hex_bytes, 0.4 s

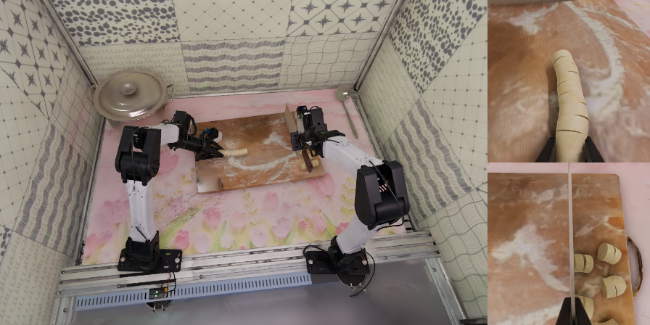R 224 838 602, -9 79 61, 98 -2 18, 3. L -73 909 583, 88 47 -1, -1 0 -100, 23. Camera 944, 2 86 51, 100 -2 0

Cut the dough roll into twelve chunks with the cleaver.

93851C60882A7FE7A5FFF800800800800800800C0C
